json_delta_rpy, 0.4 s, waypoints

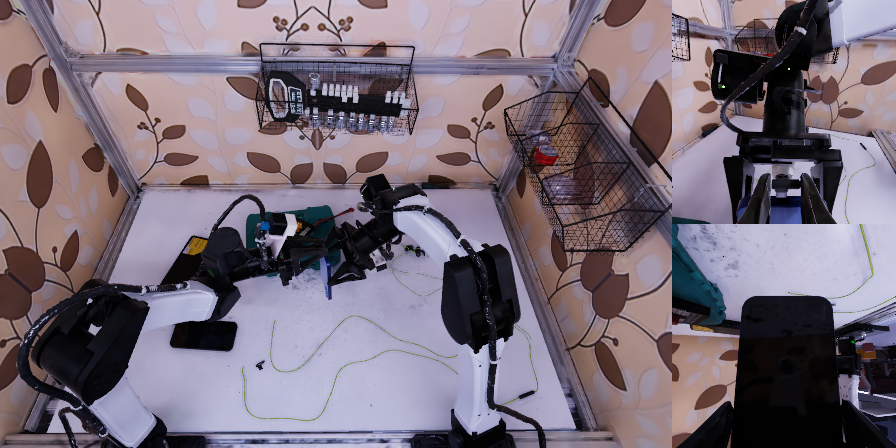R 333 -37 179, -21 75 -63, -97 -26 1, 71. L 327 -18 254, 26 -96 2, -96 -26 3, 18. Camera -145 -45 895, 64 -1 -77, -1 -100 1

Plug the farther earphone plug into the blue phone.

{"right": {"rotation": {"roll": 0.1, "pitch": -0.1, "yaw": 0.0}, "grip": 0.54}, "left": {"position": {"x": -1.5, "y": -1.8, "z": -7.8}, "rotation": {"roll": 0.0, "pitch": 0.1, "yaw": -0.1}, "grip": 0.03}}
